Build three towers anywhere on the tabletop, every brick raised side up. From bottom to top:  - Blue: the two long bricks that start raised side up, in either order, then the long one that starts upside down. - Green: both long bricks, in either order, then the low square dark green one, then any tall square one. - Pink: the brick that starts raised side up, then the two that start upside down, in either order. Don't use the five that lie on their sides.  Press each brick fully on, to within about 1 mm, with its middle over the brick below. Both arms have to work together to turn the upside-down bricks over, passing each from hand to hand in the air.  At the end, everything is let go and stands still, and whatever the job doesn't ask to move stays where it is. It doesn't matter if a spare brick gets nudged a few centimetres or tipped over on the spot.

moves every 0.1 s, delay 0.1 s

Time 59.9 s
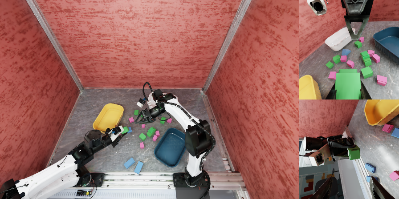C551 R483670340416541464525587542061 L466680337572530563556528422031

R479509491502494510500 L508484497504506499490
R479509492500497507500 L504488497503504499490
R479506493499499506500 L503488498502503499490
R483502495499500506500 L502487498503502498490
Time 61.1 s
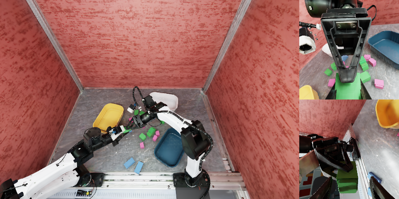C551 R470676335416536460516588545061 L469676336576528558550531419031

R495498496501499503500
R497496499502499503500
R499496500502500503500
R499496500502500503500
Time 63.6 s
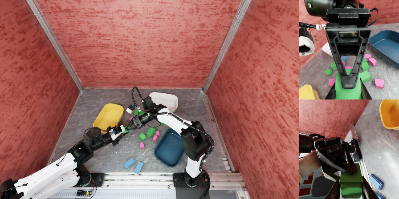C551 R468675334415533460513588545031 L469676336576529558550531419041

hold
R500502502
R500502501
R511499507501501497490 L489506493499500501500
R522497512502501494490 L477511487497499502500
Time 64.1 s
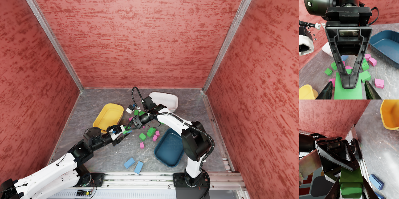C551 R469675333415533460512588546031 L469676336576528558550531419051

R529501516506501487490 L476518479491499507500
R531508518509501481490 L482526474484500513500
R531523514508500475490 L491534471478500517500
R532534511507499471490 L494535471475498520500
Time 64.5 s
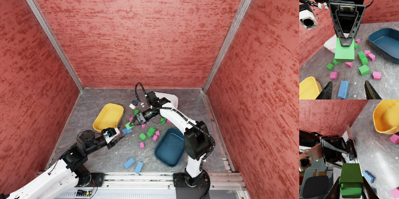C551 R475671338417543465518581556031 L462677331575533558550529419051

R533538512507500469490 L494533471475496520500
R534537513508500469490 L492532473475494520500
R535535513509501470490 L490533474476493521500
R535534515509501470490 L489531474477492521500
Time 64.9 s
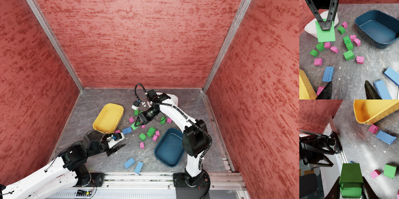C551 R484679342432568472538565566031 L464686320567560544543517411051

R535533516509502470490 L489528474478492520500
R535531518510502470490 L489526474478492520500
R535532518510502470490 L489525474478492520500
R535532517510501470490 L489525473478492520500
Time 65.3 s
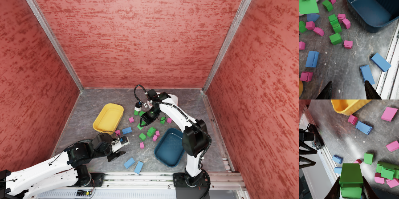C551 R492686347451585482552545572031 L464693312553579531543506410051

R534532517510501470490 L489524472479492520500
R533531516511501470490 L489524471479493520500
R526525512507501476490 L488514479485494515500
R524526510506502478490 L489512480486495514500
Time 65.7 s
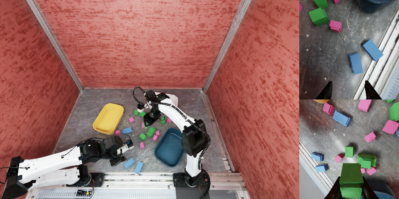C551 R499691350469595493559525576031 L464700306538591517546498411051

R522528509505502479490 L489511480487496513500
R521530508505502479490 L491512479487497513500
R516525507504503483490 L490509483490497511500
R512523506502503487490 L489505488493498508500
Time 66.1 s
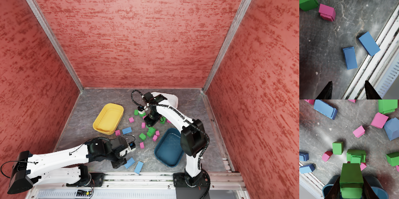C551 R503695352484599500561510579031 L464703302529595509550492413051

R509521504501504490490 L489501491496498506500
R507522502500504491490 L490501493497499506500
R506522501499504492490 L490501494497499506500
R506521501499504492490 L490500494498500505500
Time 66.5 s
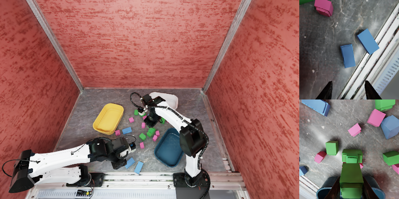C551 R504698353490599503561504579031 L464704300528596506551491414051

R506521501499504493490 L491501495498500505500
R506520501499504493490 L492502495498500504500
R506517501499504494490 L495501498
R506513502499504494490 L498500499
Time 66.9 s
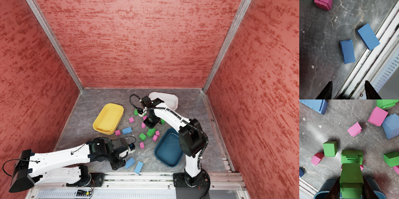C551 R504701353492600504561502579031 L462704299524597504551491415051

R506512501498504494490
R506512500498504494490
R506512500498504495490
R506510500498503495490
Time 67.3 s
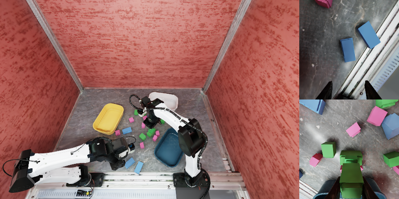C551 R504703353494600504562501578031 L461704299523597504552491415051

R505505499498502497490
R503502499
R502500499
R502499499
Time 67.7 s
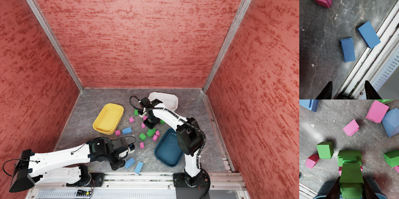C551 R505705353496600503564500577031 L461704299523597504552491415051

hold
hold
hold
R498499500
